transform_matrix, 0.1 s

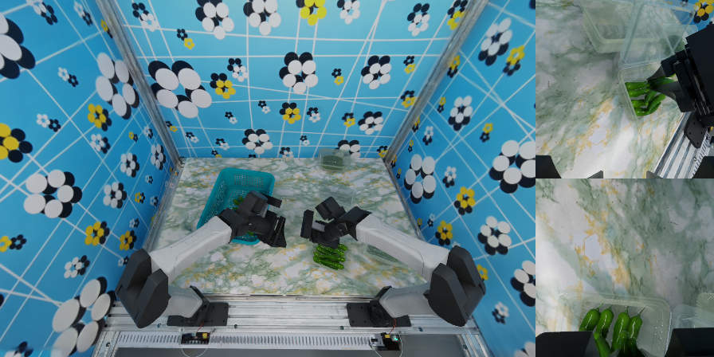R 221 -151 83, 18 29 -94, 97 -23 11, 18. L 197 27 142, 14 -73 -67, -63 -59 51, 44. Camera -123 60 875, 64 1 -77, 0 -100 -1
right matrix: 0.180 0.967 0.179 0.221 0.931 -0.227 0.288 -0.151 0.319 0.115 -0.941 0.083; gripper: 0.018
left matrix: 0.768 -0.625 0.141 0.197 -0.348 -0.591 -0.728 0.027 0.538 0.510 -0.671 0.142; gripper: 0.044

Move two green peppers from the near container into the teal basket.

right matrix: 0.196 0.966 0.167 0.220 0.921 -0.239 0.307 -0.135 0.336 0.093 -0.937 0.115; gripper: 0.013
left matrix: 0.681 -0.685 0.259 0.189 -0.355 -0.618 -0.701 0.059 0.640 0.385 -0.664 0.150
